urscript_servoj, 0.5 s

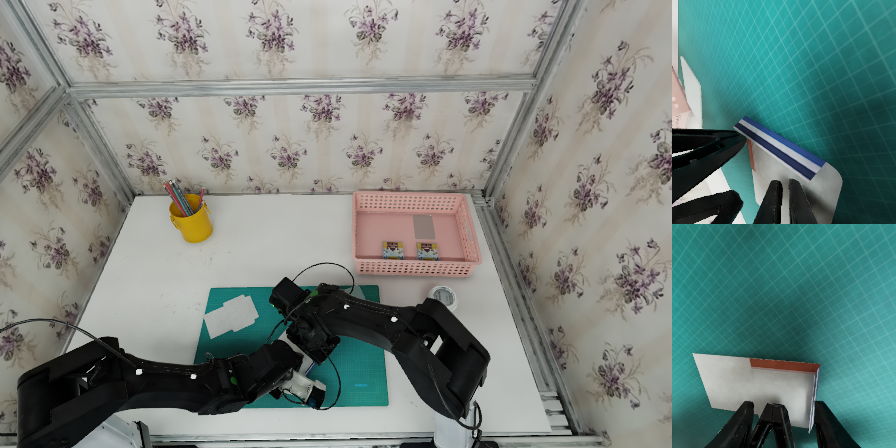R joints 50 106 70 -46 0 91, 225 -19 41, 10 12 -99, -62 -77 -16, 41. L joints -63 92 32 12 -16 71, 206 11 19, 54 -42 -73, -58 44 -69, 3. Camera -115 -77 881, 64 0 -76, -1 -100 0
servoj([0.8795, 1.8482, 1.2296, -0.8080, 0.0021, 1.5846]) # right
rq_move(136) # right
servoj([-1.0997, 1.6086, 0.5499, 0.2008, -0.2848, 1.2405]) # left
rq_move(245) # left

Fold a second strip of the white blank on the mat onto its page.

servoj([0.8818, 1.9584, 1.3397, -0.9329, -0.0013, 1.5866]) # right
rq_move(68) # right
servoj([-1.1006, 1.6120, 0.5575, 0.1800, -0.2845, 1.2417]) # left
rq_move(246) # left
